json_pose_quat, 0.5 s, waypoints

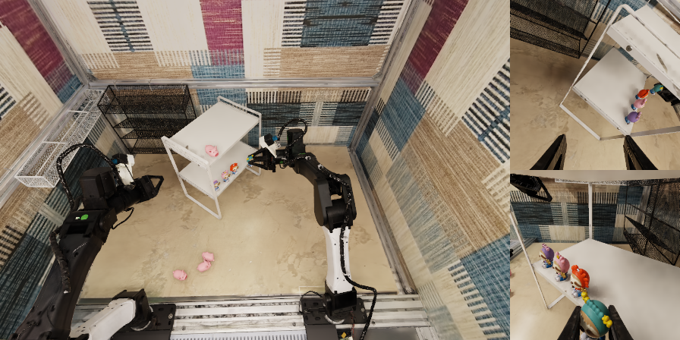R 488 -56 211, -1 100 -9, 100 1 0, 26. L 330 254 299, 81 -32 -48, -7 -88 47, 52. Camera -117 -60 898, 63 -1 -78, -3 -100 -1
{"right": {"position": [0.488, -0.056, 0.211], "rotation": [0.478, -0.519, -0.525, -0.476], "gripper": 0.026}, "left": {"position": [0.330, 0.254, 0.299], "rotation": [0.231, 0.857, 0.080, 0.453], "gripper": 0.052}}

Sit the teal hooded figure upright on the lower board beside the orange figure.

{"right": {"position": [0.498, -0.041, 0.210], "rotation": [0.465, -0.536, -0.512, -0.485], "gripper": 0.019}, "left": {"rotation": [0.232, 0.858, 0.080, 0.452], "gripper": 0.053}}
